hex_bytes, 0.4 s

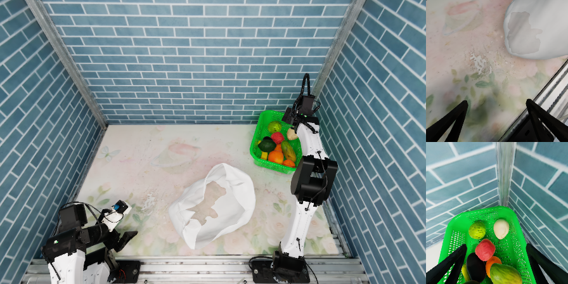R 412 676 709, 35 61 71, 87 7 -48, 94. L -307 768 248, 44 74 51, 75 0 -66, 94. Camera 880, 1 77 64, 100 -1 0

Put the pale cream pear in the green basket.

8047FA7FD800800800000800800800800800800001
